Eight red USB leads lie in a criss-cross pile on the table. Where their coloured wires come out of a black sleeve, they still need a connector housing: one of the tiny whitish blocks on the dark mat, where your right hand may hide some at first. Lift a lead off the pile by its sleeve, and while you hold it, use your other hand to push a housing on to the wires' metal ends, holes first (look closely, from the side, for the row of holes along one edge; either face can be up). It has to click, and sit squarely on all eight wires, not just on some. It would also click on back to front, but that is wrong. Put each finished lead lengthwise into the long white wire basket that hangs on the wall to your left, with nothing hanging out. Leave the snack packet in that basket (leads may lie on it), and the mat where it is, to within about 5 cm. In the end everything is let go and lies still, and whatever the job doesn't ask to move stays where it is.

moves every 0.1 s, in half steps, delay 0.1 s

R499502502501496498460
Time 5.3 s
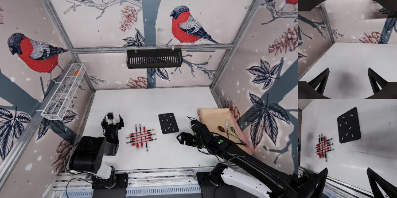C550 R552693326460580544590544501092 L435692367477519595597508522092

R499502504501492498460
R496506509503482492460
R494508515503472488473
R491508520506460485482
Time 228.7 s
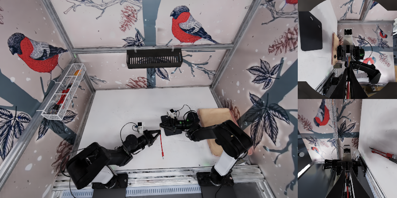C550 R517679342400501500501600497012 L516678332586501550501400500007

R500500493
R500500493
R500500493
R499500494
R499500494
R501500496
R501500496
R501500496
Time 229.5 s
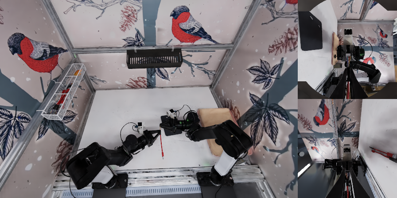C550 R517679342400501499501600497012 L516678332586501550501400500007

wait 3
R498500484500494500490 L491496513500492500493
R497502469500486500490 L485494526500484500493
R494504455498480499490 L477492537501478498493
R493506442498472499490 L470488547501472498493
R494508428497466498490 L464486560501464498493
R491510414497460498490 L456484572502458497493
R493510415497460498490 L456484572502458497493
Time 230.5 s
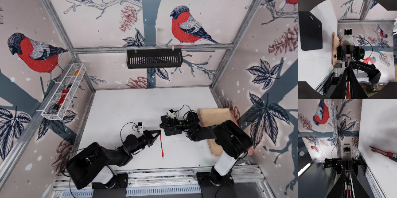C550 R517679341400501498501600497012 L516678332586501550501400500007

R491508417498460499490 L457482570502458497493
R491508417498460499490 L457482570502458497493
R491508417497460498490 L457482570502458497493
R495506433498468499490 L467486555502468497493
R496504449498476499490 L474488542501474498493
R497502459500480500490 L479488534501480498493
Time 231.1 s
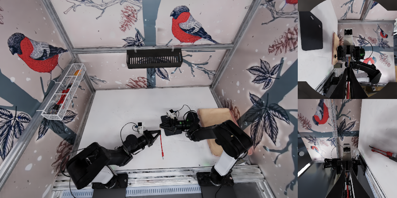C550 R517679341400502498502600497012 L516679332586501550502400500007

R497502459500480500490 L479488534501480498493
R498500467500484500490 L485490526501484498493
R498500474500488500490 L488492521501488498493
R499498480500490500490 L492492516501490498493
R498498484500494500490 L495494511501492498493
R498498492502496501490 L498494506501496498493
R499496497502500501490 L499496502500498500493
R500496500 L501496498500500500493
L501496498
R500496500
R500496500
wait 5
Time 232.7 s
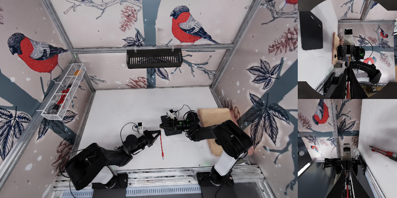C550 R517679341400501497502600497012 L516679331587502550502400500007

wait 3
R501498503500502500515
R501498503500502500515
R501498503500502500512
R499498509 L505498496
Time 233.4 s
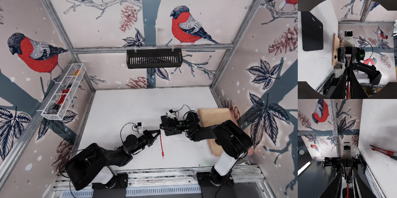C550 R516679340400501495501600497025 L515679332585502552502400501007

R499498512500508500500 L506498495501506498493
R499498512500508500500 L506496495501506498493
R500498510500506500500 L506496495
R502498508 L506498495
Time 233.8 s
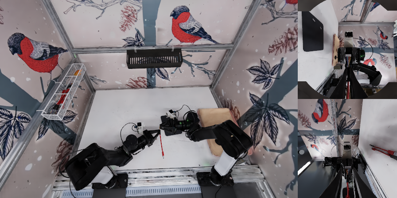C550 R516679340400501495501600497025 L515679332585502553502400501007

R514498507 L505498496
R525500505 L504496498
R548500504 L498494503502502501493
R569500498 L492490509501500506493
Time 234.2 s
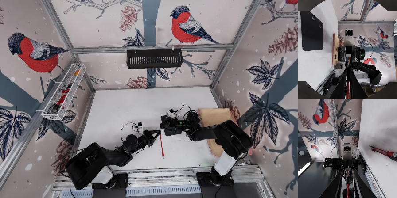C550 R518678342400501497501600497025 L516679332586502551502400500007

R567502490 L477484523504494515493
R556502482500494500500 L465480534505490525493
R531508483501492496500 L452480545504488537493
R517512485498492492500 L446492551499486548493
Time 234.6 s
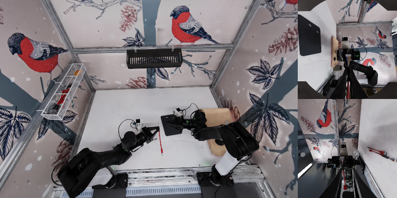C550 R527678344400501501501600497025 L513672336584501554505400495007

R510522500496496481500 L441508552494486554493
R509532516494498469500 L439520548489486558493
R510540531493502457500 L436526544488488560493
R512556535489506449500 L434524540489488558493
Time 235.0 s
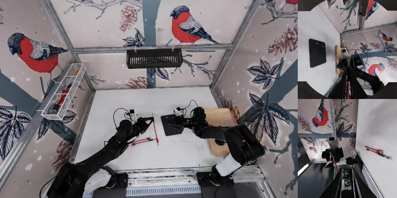C550 R528678346400509500509600499025 L504663347577514562524403492007

R516576530483508440500 L432516539491488556493
R521586526478510437500 L431508538493488556493
R522592525477508434500 L428504538493488556493
R523596523476508435500 L426508541492486558493
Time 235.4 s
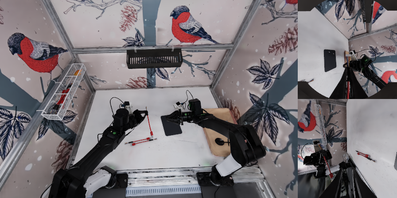C550 R528680355406532507532595498025 L495658355567530568546412493007

R521594519476508435500 L423512542491484556493
R521588519478508437500 L420512540491482556493
R522580525479508435500 L416508537491482556493
R522576527481508436500 L416504537491482556493
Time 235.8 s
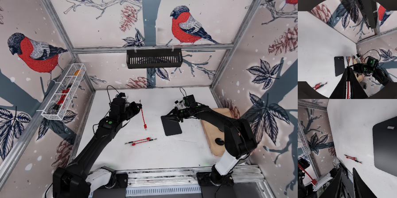C550 R529689362419559509558581489025 L486653364554543572565425495007

R525576527481508436500 L415500536491482556493
R529576522481510436500 L412500537491480556493
R531576521479510435500 L409500535491480556493
R531574521479510435500 L408500532491480556493
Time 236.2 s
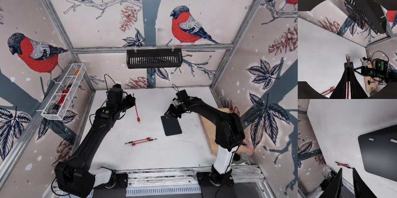C550 R530696371439579510577561484025 L476648372538552577581442500007

R533572523479512435500 L407498531491480556493
R535572519477512434500 L405494530491480556493
R538572516476514435500 L405492530489480558493
R539572514475514434500 L403490528488480557493
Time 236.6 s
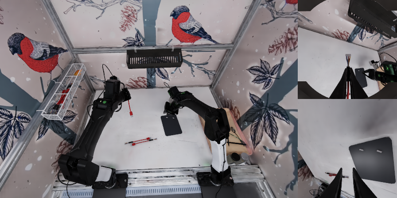C550 R530702380464593511590538479025 L465643380518558580592462506007

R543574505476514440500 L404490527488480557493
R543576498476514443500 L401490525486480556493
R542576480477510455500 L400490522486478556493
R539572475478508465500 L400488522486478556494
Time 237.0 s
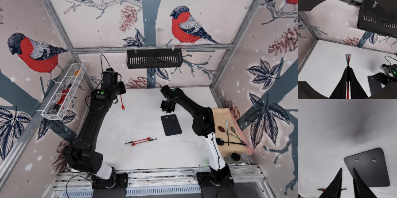C550 R530710387486599510595516473025 L454637387498559581598484513007

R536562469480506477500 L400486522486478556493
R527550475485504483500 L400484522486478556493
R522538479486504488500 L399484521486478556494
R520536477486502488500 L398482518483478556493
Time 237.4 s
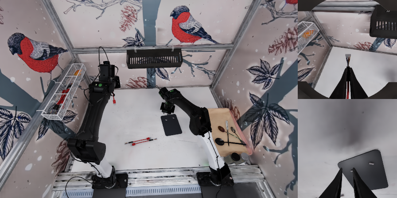C550 R533715386495600507595507471025 L442631394478556580597508521007

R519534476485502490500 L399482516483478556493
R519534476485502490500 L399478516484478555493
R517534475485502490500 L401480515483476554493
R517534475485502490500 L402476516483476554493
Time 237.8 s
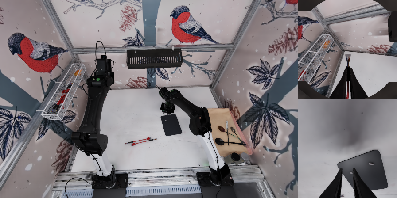C550 R533715386495600507595507471025 L429625400459550577591531528007

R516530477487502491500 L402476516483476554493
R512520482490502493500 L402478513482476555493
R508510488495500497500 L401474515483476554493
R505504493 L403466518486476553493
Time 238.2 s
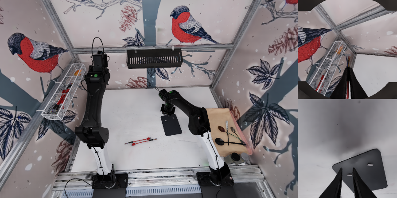C550 R534718384499600502595502470025 L417621404442541571578553533007

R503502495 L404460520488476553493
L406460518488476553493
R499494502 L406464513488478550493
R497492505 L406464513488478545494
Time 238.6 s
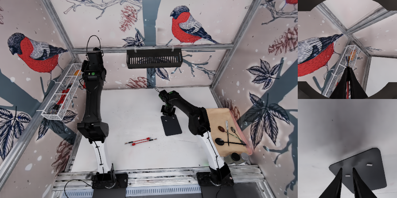C550 R535720383500600500595500470025 L404615409429527565560571537007

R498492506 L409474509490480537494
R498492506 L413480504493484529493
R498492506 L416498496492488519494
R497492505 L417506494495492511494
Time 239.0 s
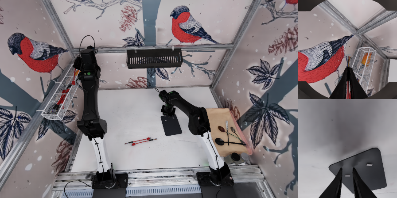C550 R535720383500600500595500470025 L390610411421515559544581538007

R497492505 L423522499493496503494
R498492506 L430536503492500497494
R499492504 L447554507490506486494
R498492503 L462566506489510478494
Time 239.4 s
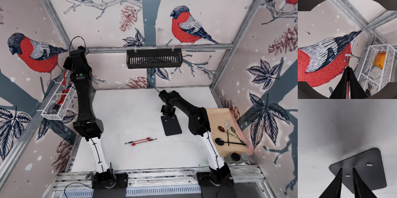C550 R535720383500600500595500470025 L378609409418513556541582540007

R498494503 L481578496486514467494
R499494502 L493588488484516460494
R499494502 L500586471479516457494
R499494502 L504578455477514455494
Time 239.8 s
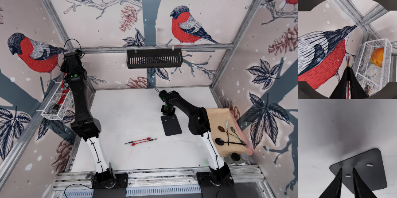C550 R535720383500600501595501470025 L374618409425525561553578533007

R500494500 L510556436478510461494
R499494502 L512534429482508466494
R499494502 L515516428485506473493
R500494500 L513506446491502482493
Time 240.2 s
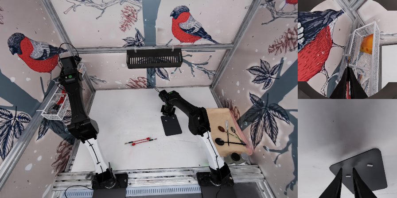C550 R535720383500600501595501470025 L374627403434544561567571521007

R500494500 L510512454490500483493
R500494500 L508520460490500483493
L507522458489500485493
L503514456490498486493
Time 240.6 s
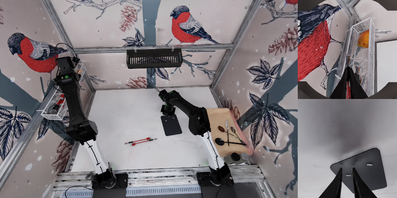C550 R535719383499600501595501470025 L375628399439550561572567517007

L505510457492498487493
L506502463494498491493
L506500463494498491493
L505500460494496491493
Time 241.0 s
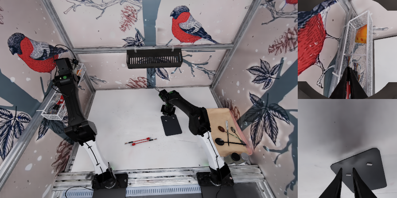C550 R535719383499600502595501470025 L375631397442555560575565514007

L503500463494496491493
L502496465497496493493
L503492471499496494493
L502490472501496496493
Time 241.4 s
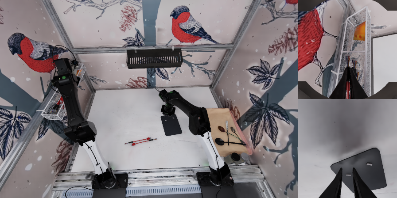C550 R535719383499600502595501470025 L375632395443558559577563512007

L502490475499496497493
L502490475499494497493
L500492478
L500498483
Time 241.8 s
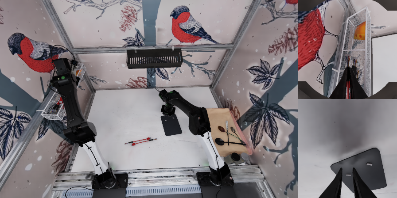C550 R535719383499600502595501470025 L376630394443558559577562513007

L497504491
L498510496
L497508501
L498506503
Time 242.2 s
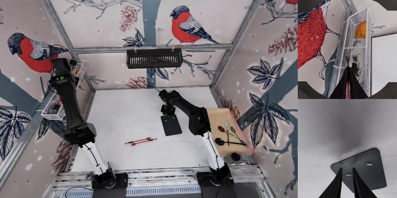C550 R535719383499600502595501470025 L376630392443558558578562514007

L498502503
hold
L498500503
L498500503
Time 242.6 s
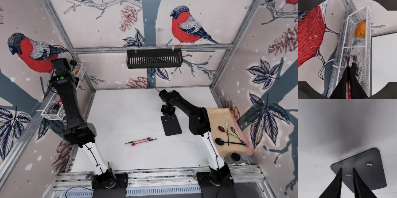C550 R535719383499600502595501470025 L376631392443559558578561513007

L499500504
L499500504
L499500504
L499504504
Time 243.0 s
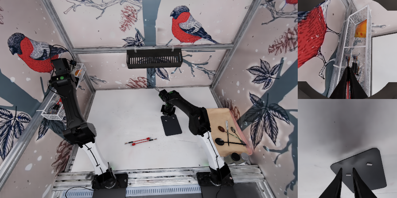C550 R535719383499600502595501470025 L376630392443558558577562514007

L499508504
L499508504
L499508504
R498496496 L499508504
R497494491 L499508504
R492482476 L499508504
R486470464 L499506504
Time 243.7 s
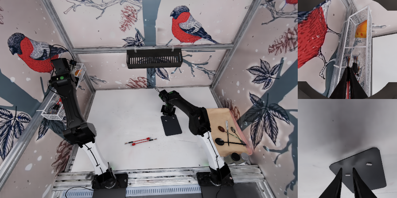C550 R536719382500600500595500470025 L376630392443558558577562514007

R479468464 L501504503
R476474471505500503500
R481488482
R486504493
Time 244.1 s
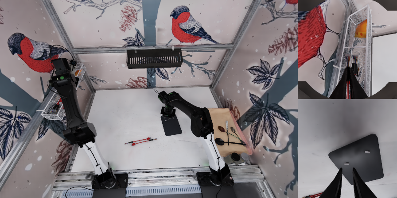C550 R534715376500600500596500472025 L376630392443558558577562514007

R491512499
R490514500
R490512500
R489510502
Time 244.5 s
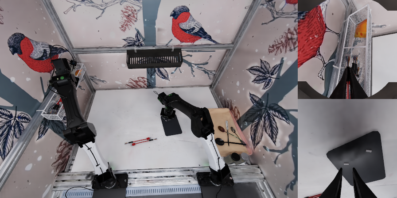C550 R534717375500600499596499472025 L375631392443559558577562514007

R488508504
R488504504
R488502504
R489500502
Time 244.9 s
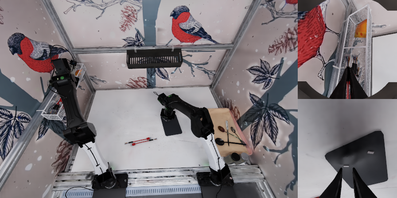C550 R534719375500600500596500472025 L375631392443559558577562514007

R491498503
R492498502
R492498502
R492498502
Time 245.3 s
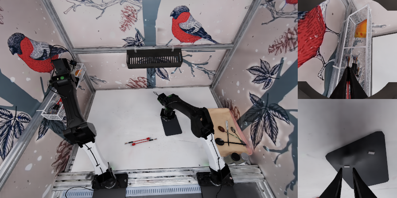C550 R533719375500600500596500471025 L375631392443559558577562514007

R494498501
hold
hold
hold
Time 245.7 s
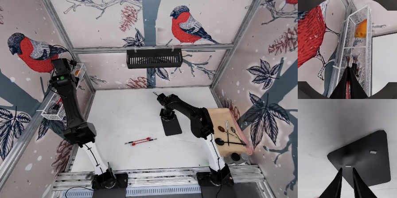C550 R532719375499600501596501470025 L375631392443559558577562514007

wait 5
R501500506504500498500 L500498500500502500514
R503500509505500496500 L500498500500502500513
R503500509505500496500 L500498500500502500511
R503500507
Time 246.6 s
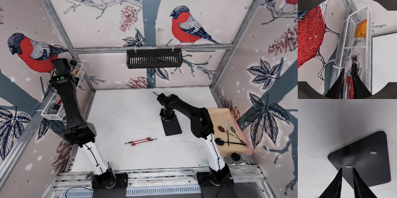C550 R533719375500600502596501470025 L375631392443559558577562513018

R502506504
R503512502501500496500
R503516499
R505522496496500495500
